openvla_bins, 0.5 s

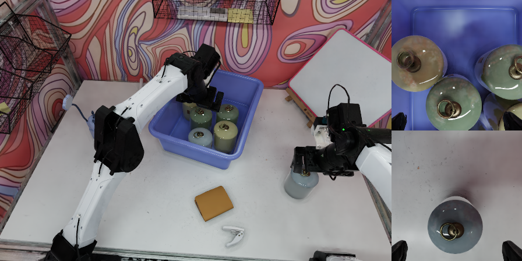R 323 99 694, 2 32 95, 100 6 -4, 93. L 21 -93 848, 17 24 96, 93 29 -23, 93. Camera 736, 0 -64 -77

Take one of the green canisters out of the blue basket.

128 128 128 128 128 128 255 127 155 159 127 128 129 254
